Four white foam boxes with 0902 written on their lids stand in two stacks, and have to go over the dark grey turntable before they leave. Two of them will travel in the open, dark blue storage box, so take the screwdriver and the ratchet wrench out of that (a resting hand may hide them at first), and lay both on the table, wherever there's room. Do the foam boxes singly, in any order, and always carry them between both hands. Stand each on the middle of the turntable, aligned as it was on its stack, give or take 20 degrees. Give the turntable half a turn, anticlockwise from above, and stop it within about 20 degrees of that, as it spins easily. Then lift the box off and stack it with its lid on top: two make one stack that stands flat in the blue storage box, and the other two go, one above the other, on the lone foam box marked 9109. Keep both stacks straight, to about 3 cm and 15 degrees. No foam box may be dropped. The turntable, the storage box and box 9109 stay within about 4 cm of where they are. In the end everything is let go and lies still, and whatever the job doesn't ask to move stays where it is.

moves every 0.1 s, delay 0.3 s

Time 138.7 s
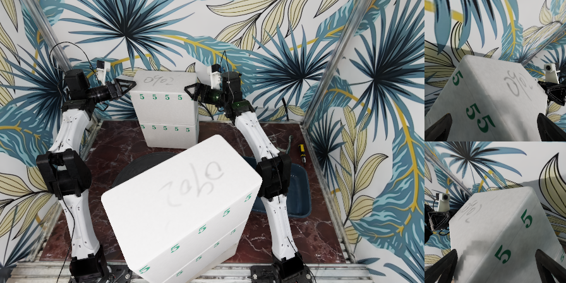C551 R482637428420520557555560557094 L422635432579510561553437443094

R497490498505500500500 L506490496
R497491499504501500500 L505490497
R498492499503501500500 L503491497
R500494500 L501494499
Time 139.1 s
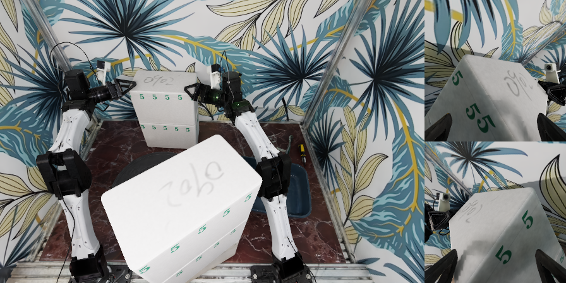C551 R482637427420519557555559559094 L422635432579510561552437443094

R502494500 L499498501
R502494501 L498502502
R502494500 L498504502
R502495500 L499503502
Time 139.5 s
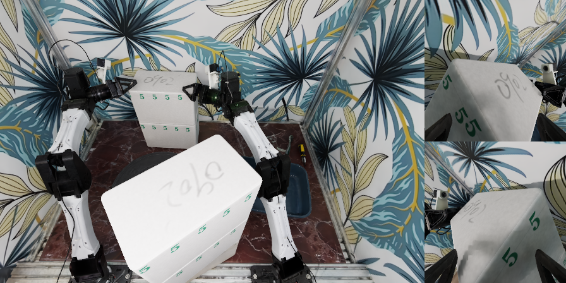C551 R480637427420518556555558560094 L423632430579509560552438441094

R502498500 L499503501
R501498500 L499503501
R501498500 L499503501
R501498500 L499503501
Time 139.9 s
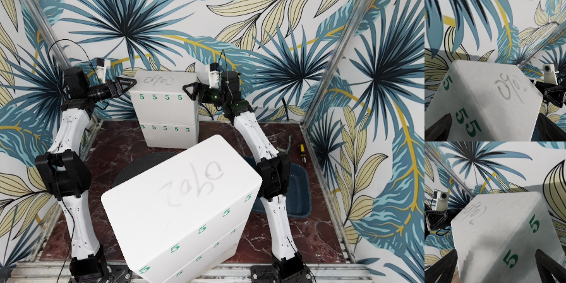C551 R480636427420518557556557560094 L423631431579509561553438441094

L500503501
L500503501
L500503501
R501502500 L500503501
R501502500 L500503501
